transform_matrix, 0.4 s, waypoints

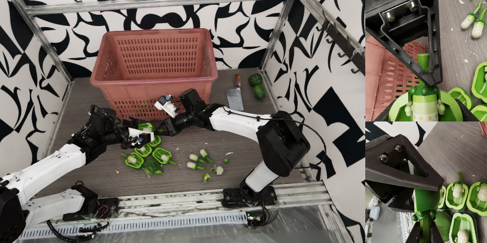R 226 31 184, -5 88 -47, 66 -32 -68, 12. L 242 72 176, 43 -76 -49, -71 6 -71, 65. Camera -186 -45 841, 57 -3 -82, -7 -100 -2
right matrix: 0.746 0.664 -0.052 0.226 0.345 -0.319 0.883 0.031 0.570 -0.677 -0.467 0.184; gripper: 0.012
left matrix: -0.567 -0.705 0.426 0.242 -0.646 0.060 -0.761 0.072 0.511 -0.706 -0.490 0.176; gripper: 0.065

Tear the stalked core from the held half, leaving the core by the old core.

right matrix: 0.811 0.551 -0.198 0.220 0.356 -0.194 0.914 0.031 0.465 -0.812 -0.353 0.189; gripper: 0.000
left matrix: -0.565 -0.710 0.420 0.241 -0.642 0.059 -0.764 0.072 0.518 -0.702 -0.489 0.175; gripper: 0.062
